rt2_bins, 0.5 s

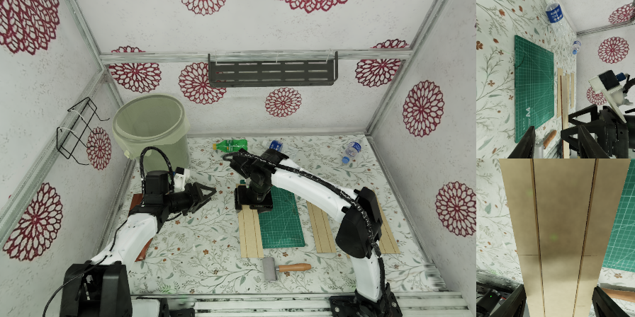R 281 20 154, -2 21 -98, 0 -98 -21, 67. L 328 144 184, 41 -81 -42, -2 -47 88, 42. Camera -104 68 878, 64 -3 -77, -7 -100 -2

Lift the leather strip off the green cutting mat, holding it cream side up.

0 129 128 128 128 127 128 89 134 87 120 104 140 111 141
